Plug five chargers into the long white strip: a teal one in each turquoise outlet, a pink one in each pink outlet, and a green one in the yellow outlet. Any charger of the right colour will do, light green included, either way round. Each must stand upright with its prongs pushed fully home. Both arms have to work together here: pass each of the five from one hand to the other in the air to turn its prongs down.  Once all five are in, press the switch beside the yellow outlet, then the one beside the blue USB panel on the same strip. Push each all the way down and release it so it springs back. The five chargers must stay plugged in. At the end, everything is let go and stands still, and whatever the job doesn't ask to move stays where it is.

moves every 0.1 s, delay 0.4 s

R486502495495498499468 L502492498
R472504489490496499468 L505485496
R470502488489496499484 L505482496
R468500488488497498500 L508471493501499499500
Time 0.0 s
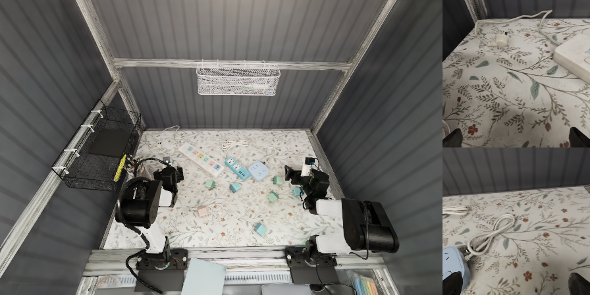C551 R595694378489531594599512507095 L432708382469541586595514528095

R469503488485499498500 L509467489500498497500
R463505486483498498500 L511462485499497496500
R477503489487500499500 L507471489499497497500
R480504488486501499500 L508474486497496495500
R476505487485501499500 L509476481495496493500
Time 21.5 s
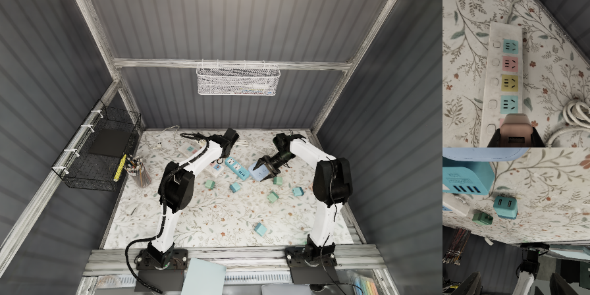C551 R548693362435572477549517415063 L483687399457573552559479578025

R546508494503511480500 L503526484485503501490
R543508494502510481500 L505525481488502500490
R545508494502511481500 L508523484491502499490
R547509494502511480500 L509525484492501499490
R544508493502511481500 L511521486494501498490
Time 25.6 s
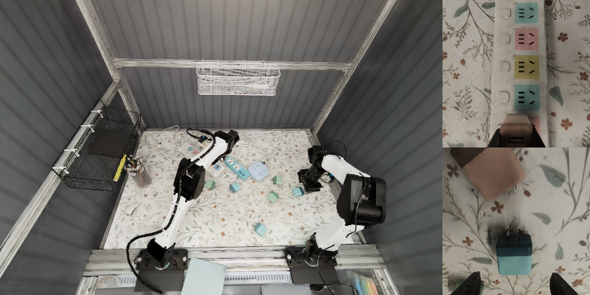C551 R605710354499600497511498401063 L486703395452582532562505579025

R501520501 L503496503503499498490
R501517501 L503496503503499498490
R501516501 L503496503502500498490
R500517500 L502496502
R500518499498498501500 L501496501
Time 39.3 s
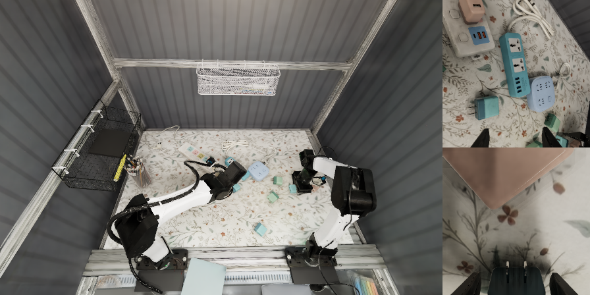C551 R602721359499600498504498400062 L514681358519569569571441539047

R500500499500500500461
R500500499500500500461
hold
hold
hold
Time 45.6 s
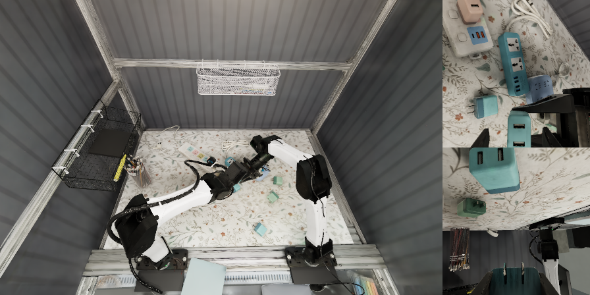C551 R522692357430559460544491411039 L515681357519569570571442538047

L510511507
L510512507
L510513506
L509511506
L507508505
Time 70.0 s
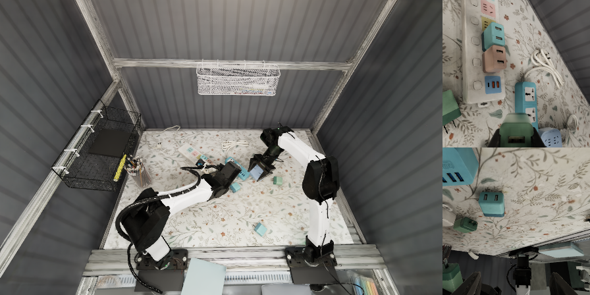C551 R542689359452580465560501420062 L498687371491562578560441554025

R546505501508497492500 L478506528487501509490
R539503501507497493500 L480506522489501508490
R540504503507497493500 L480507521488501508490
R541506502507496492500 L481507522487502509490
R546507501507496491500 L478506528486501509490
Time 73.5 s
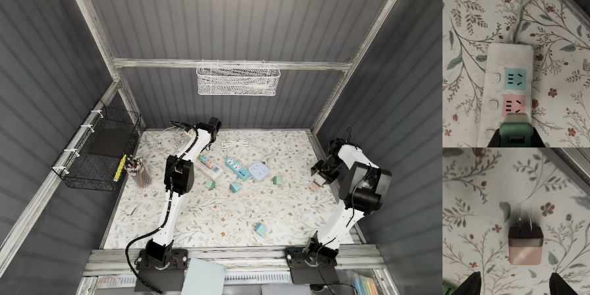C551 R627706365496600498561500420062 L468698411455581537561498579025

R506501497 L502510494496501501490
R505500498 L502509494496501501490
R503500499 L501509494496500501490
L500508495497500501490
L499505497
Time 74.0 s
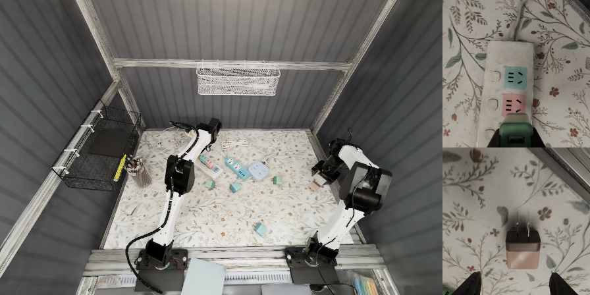C551 R628707365498600497561499421062 L468699411455581537561498579025

L499501498
hold
L500498501
L500498501
L500497501
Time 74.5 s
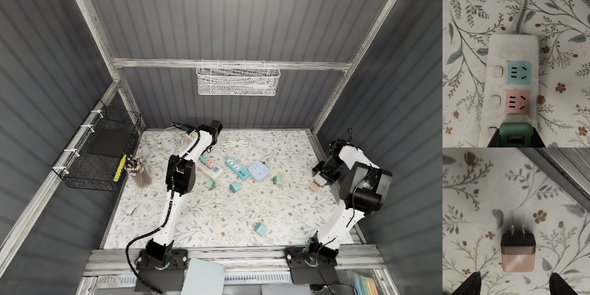C551 R628707364499600497561498421062 L468702409454582534562502579025

L500498501
L500498500
L500498500
L500498500
L500497501
L500496501
L500496501
L500496501
L500497501
L500497501
L501497501
R501508500 L502498495501503500490
R501516499 L504499489501506501490
R501522500 L505498490501505501490
R502524501 L507495496502505500490
R502523504 L507496503502503500490
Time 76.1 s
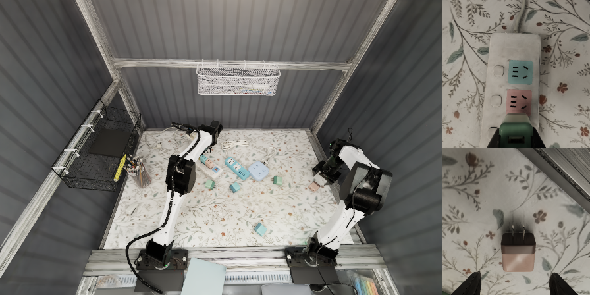C551 R628707364499600497561499421062 L468703409454582534562502579025

R502521504 L504496502
R502520504 L503496502
R502521502 L503496501
R501522501 L503496502
R500523499497499501500 L503496502
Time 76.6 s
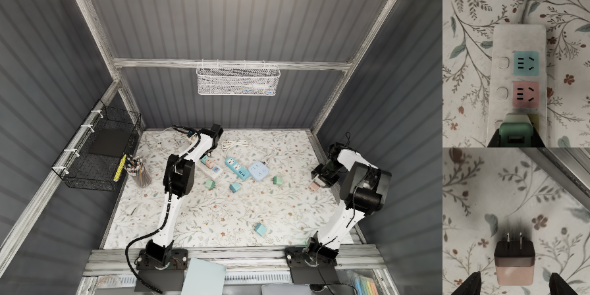C551 R629712363500600499561499421062 L469704405454581535564503577025

R500523500497499502500 L503496501
R500522500497499501500 L502496502
R500519500497499501500 L501496502
R499516499497499501500 L500496502
R499514499497499501500 L500496502
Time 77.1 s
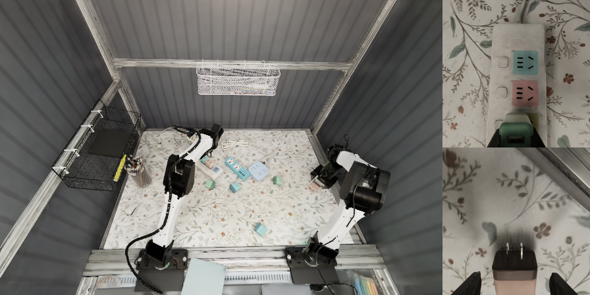C551 R629716364500600499561500421062 L469704405454581535564503576025

R499514498497499502500 L500497501
R499514498497499502500 L500497501
R499514497496499502500
R498512497497499502500
R499506499
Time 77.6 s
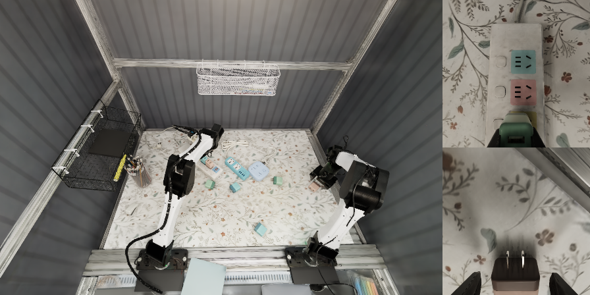C551 R629717364500600500561500420062 L470703406454581536565503576025

hold
hold
hold
R500500501500500500460 L499503499
R500500501500500500460 L499506499
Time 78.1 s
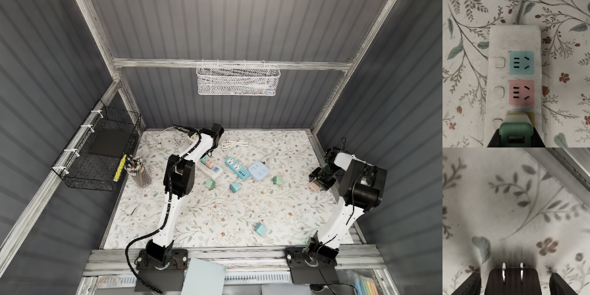C551 R629720363499600497561498421062 L470703406454581536565503576025

R500499501500500500460 L499508499
R500499501500500499461 L499510498
R500499501500500499461 L498511498
R500499501500500500461 L498511498
L499510498
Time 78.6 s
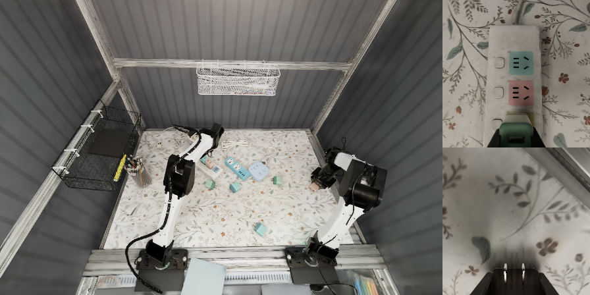C551 R629720363499600497561498421039 L470703406455581537565502576025

L499510498
L500516497
L500522496498500499490
L500528494497500499490
L501532493495501498490
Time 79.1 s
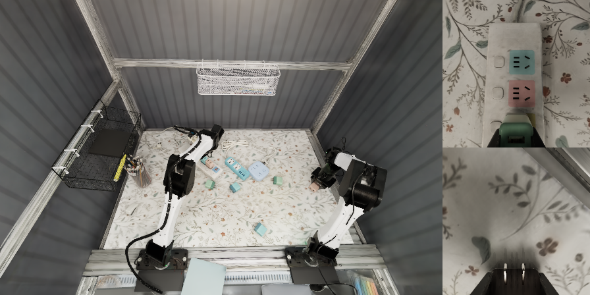C551 R629720363499600497561498421039 L470705406454581536565503576025

L501537492494501499490
L501537493493501499490
L501540492493500499490
L502544491492500498490
L502546491491500498490
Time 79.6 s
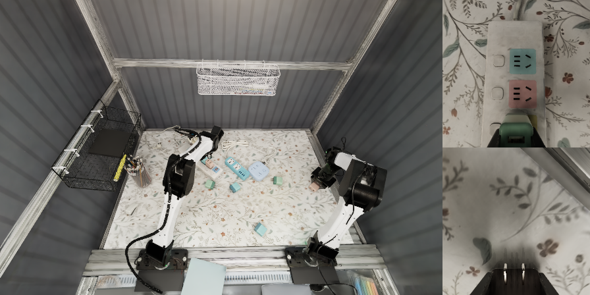C551 R630720364499600497561499421039 L469707406454580538565501576025

L502549490491500498490
L503552489490501497490
L502555489490501497490
L503556489489501496490
L503554489489500496490
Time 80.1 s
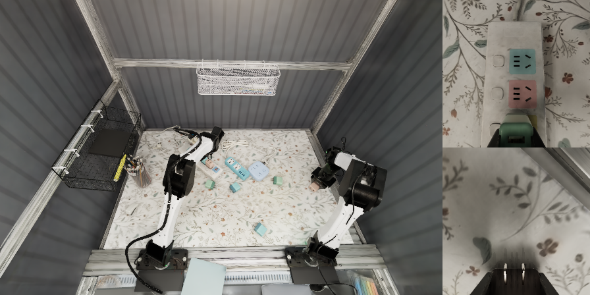C551 R629720364499600497561498421039 L470707406453580539565502576025

L503551488489500496490
L503551488489500496490
L503551488489501496490
L503551488489501497490
L503551488489500496490
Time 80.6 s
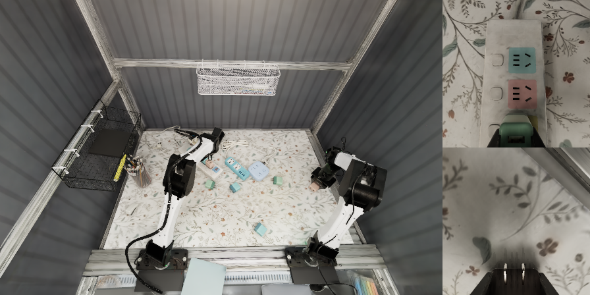C551 R629720364499600497561498421039 L470708406453579539566501575025

L503551488489500496490
L503551488489500496490
R500486500 L502537491492500497490
R499472500 L501523495495500498490
R488462501499502502490 L500512497497500499523
R476456501498503505490 L500501500500500500523
R462463500496505508490 L500501500500500500520
R452471500495505510490
R448480498493507512490 L498502500
R460487495494507510490 L498502500
R461490496494507510490 L499496500
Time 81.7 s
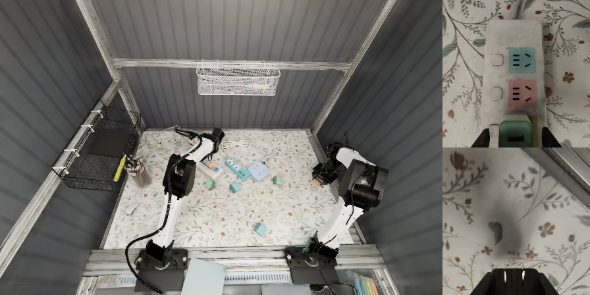C551 R626711366496600495561499420039 L470708406453579539566501575047

R459493497492508511490 L499490499
R452492500492508512490 L500484499
R458495500493506511490 L499485499
R458497497492507512490 L504481495500501498500
R457497497490508512490 L508479491500503497500
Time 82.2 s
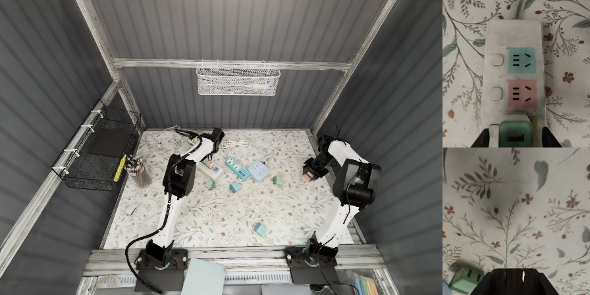C551 R609704368484598490556501417039 L470707406453579540566501575047

R452495499490508513490 L512476489500504496500
R458496499491506511490 L512482489500504496500
R457495497491507512490 L520490485499507494500
R457495497490508512490 L527498481499510491500
R452494499490508513490 L533501478500512489500
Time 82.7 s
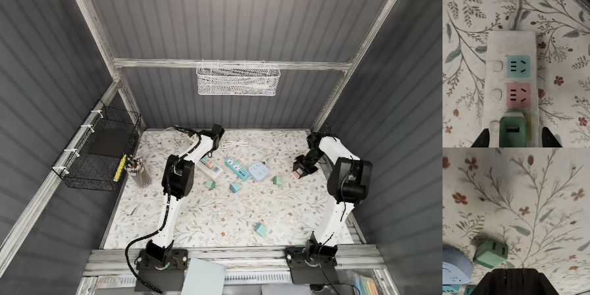C551 R595703370473595486552502414039 L471699406455578543566497575047

R458495498491507511490 L531501485501510490500
R457494498491507512490 L533498488503510488500
R456494498490508513490 L535498489504511488500
R451493500489508514490 L537500484503512487500
R457495498490506512490 L533499488503510489500
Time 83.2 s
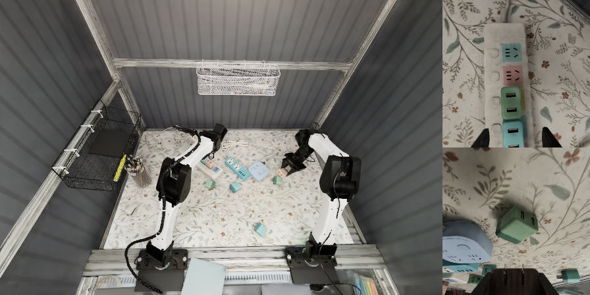C551 R579701372461590482547502412039 L478693399465580548572490569047

R457494497490506512490 L535497489504511488500
R456493498490507512490 L535497489504511487500
R451491500489508514490 L537498485504512486500
R458493500490507512490 L533497489504511488500
R457493500490507513490 L535496489504511488500
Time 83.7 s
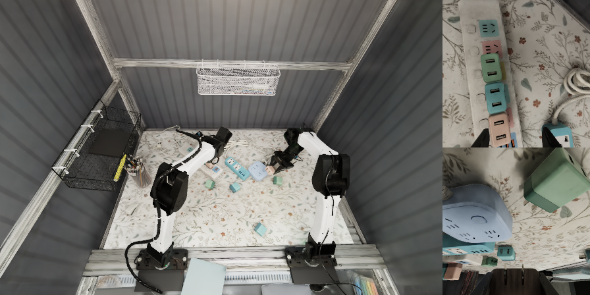C551 R564699374450584478542501409039 L489690395480580556577478559047

R456493502490507513490 L537496489504512487500
R451491505491507514490 L540496485504513486500
R457493504492506513490 L535497487504511488500
R459492503492506513490 L536495488505511488500
R463492504493507512490 L535494489505511488500
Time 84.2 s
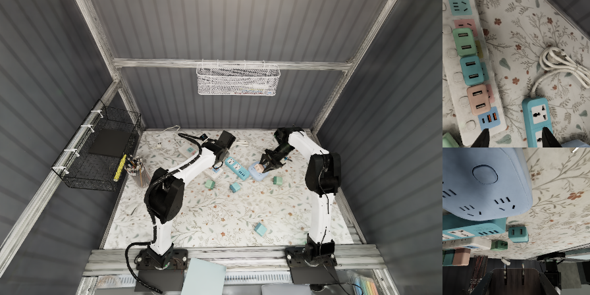C551 R550697375439575475536498407039 L499687389496579561580466549047

R465493505493506511490 L534495489504511488500
R467493504494505511490 L532495490504510488500
R472494503495504510490 L527496493503509490500
R482496502496503508490 L524498494503508491500
R488497501496502506490 L522498495503507492500
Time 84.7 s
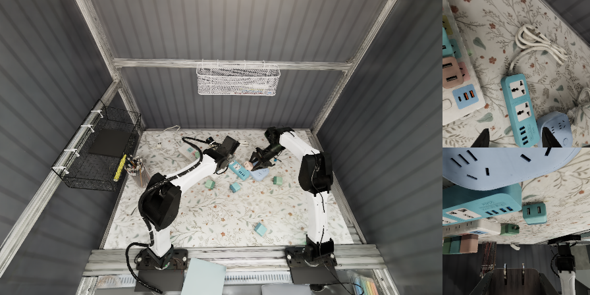C551 R536695376431567474531495405039 L509684383512575565580454538047

R492498500497501505490 L520499494502507493500
R493498500497501504490 L519498494502507493500
R493498499497501504490 L518498495502506493500
R493498499498501504490 L518499495502506493500
R494499499498500504490 L517499495502506494500
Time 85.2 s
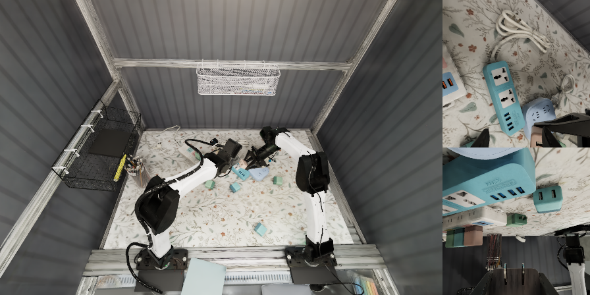C551 R531694377427563475528494404039 L515682380521572566579448532047

R495499498 L515500496501505494500
R498501498 L512500497501504495500
L511501498501504496500
L510501498501504496500
L510502498501504496500
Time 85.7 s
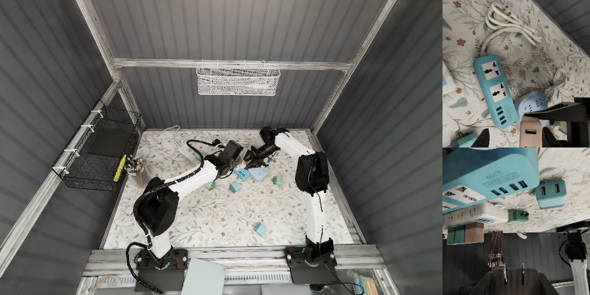C551 R529693377425560474528493404040 L518681379526570566578444528047

L510502498501504496500
L508501498500503497500
L506499500501502498500
L503499500
hold
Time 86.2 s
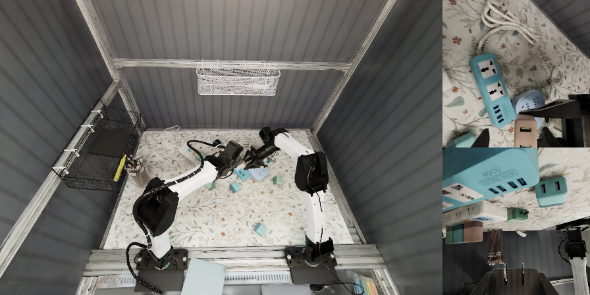C551 R529693377424559474528493404040 L519681379528569566577443527047

hold
hold
hold
hold
L505506501
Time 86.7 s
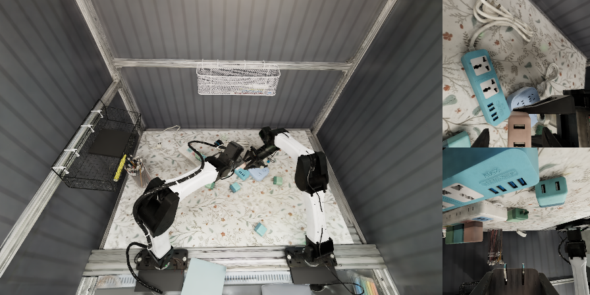C551 R529693377424559474528493404040 L521681378531568566577441525047

L510511502
L513514503
L512518505498499501500
L508520507498498501500
L506519508498497501500
L507515508499497500500
L508514508499497500500
L508516508499497501500
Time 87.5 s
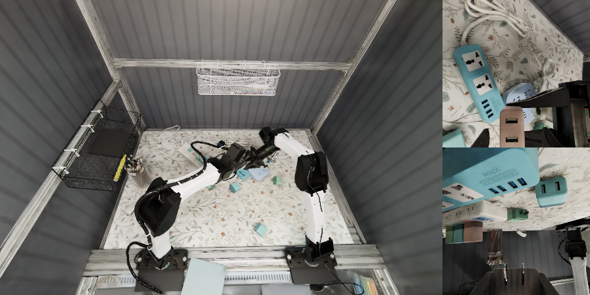C551 R529693377424559474528493404040 L525683377533568565577441523047

L508517509499497501500
L506513509499496500500
L505509509500496500500
L504505509500496500500
L503505509500496500500
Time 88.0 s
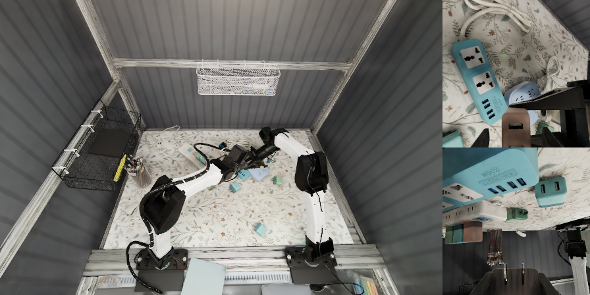C551 R529693377424559473528493404040 L527686377533569565578441523047

L503506509500496500500
L502507508500496500500
L501507506
L500504503
L500499502
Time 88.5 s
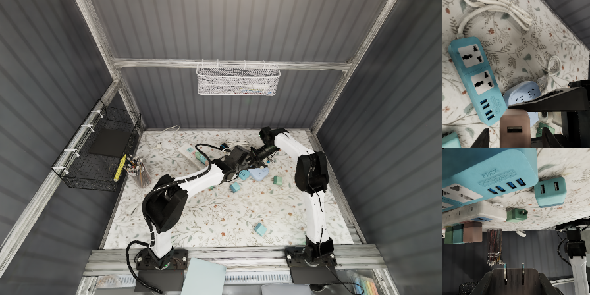C551 R529693377424559473528493404040 L528687378533568565577441523047

L500498502
hold
hold
hold
hold
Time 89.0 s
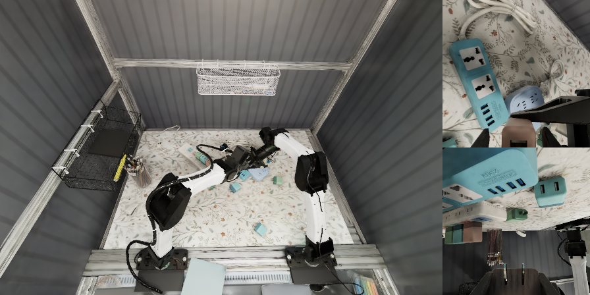C551 R529693377424559473528493404040 L528689380530569566577441526047

L500501499499501500460
L500501499499501500460
L500501499499501500473
L500500499500501500475
L500500499500501500475
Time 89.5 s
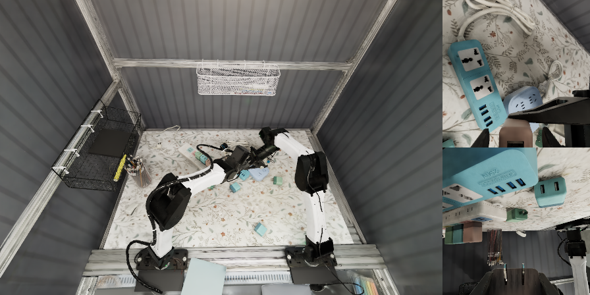C551 R529693377424559473528493404040 L528688380531568566576441526027

L500500500500501500475
L500500500
hold
R500500500501500500524
R500500500501500500524
R500500500501500499522
R499498502
R499497502
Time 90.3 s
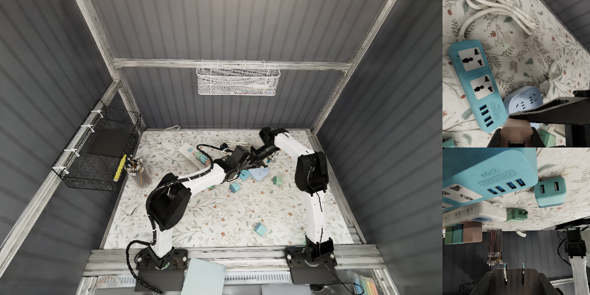C551 R529693377424559473528493404041 L528689380530569566577441526025

R499497502
R508489505 L497502499
R518481508 L495504498
R524476510 L492507497
R529478509 L491507496
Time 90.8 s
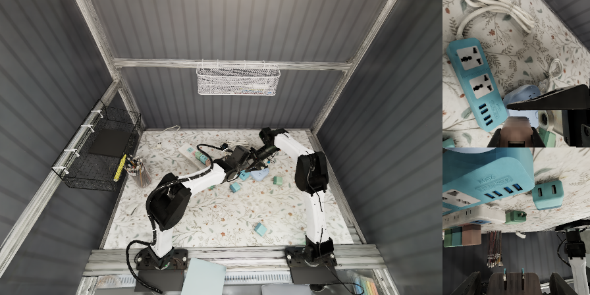C551 R529694377425560473528492404062 L528689380531569566577441525025

R522493496498496499500 L480501505499497503490
R512507485498491498500 L470493514499494505490
R506515477499487497500 L459490522498491507490
R502516476502484497500 L455488524497489509490
R502517475503483497500 L455487524497489510490
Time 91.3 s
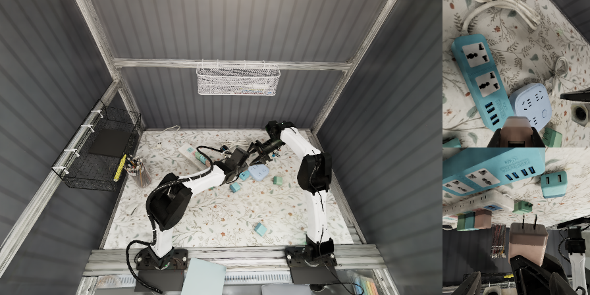C551 R537684382423561478527500404062 L527693379531570565578443525025

R502514479502486497500 L463493516497491509490
R503512479503486498500 L461500515495491511490
R503509478504486498500 L458505515493491513490
R503508476505484498500 L453504519493489514490
R502503480505487498500 L459503515494490512490
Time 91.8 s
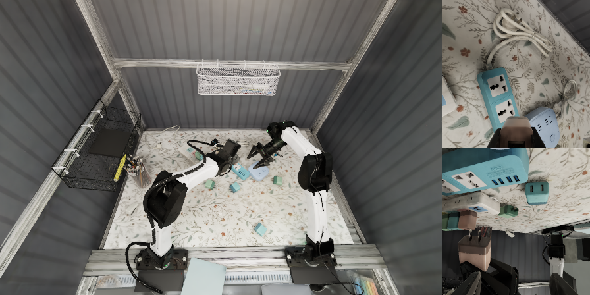C551 R538687375430564469543504410062 L512687389518572567577448535025

R502498480507486498500 L458503514494490512490
R503496479508486498500 L457503514493490513490
R504497477509484499500 L453502517493489514490
R503497480507487499500 L458503513494490513490
R503499482507487499500 L456503511493490513490
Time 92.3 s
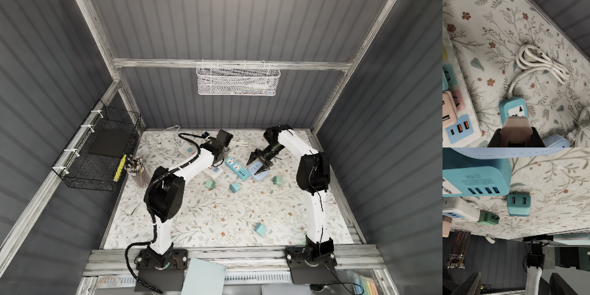C551 R538692369436567463556507417062 L501687397506576565578456545025

R503500482508486499500 L456504511492490513490
R503500480509484499500 L451502516492489514490
R502499484508487499500 L456503511493490513490
R502499484509486499500 L455503509492490513490
R503500484509486499500 L455503508492490514490
